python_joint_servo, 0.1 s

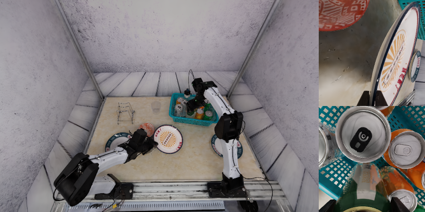R joints 14 131 132 -80 -6 -18, 471 -177 158, 18 14 -97, 52 -85 -3, 66. L joints -35 74 25 5 15 -64, 243 81 81, 43 -62 -66, 18 -65 74, 6. Camera -139 55 875, 67 0 -75, -1 -100 -1
right.servo_j([0.242, 2.288, 2.310, -1.389, -0.097, -0.308])
right.gripper.move(0.066)
left.servo_j([-0.613, 1.287, 0.445, 0.091, 0.268, -1.120])
left.gripper.move(0.006)

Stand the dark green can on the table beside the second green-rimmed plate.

right.servo_j([0.201, 2.060, 2.149, -1.254, -0.158, -0.332])
right.gripper.move(0.053)
left.servo_j([-0.745, 1.290, 0.374, 0.265, 0.153, -1.335])
left.gripper.move(0.000)
